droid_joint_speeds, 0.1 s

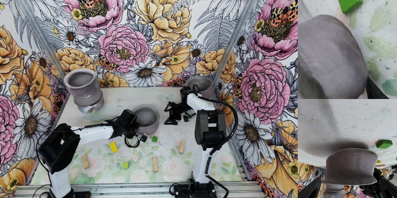R joints -1 113 87 -59 -39 99, 390 -207 109, 8 63 -78, -99 14 1, 93. L joints -43 110 68 -10 1 90, 349 -26 59, 43 -43 -79, -58 54 -61, 55. Camera -121 -67 862, 66 -4 -75, -6 -100 0

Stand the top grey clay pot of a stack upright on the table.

[0.00, 0.00, 0.00, 0.00, 0.00, 0.00, 0.00, -0.01, 0.00, -0.01, -0.02, -0.03, 0.01, 0.45]
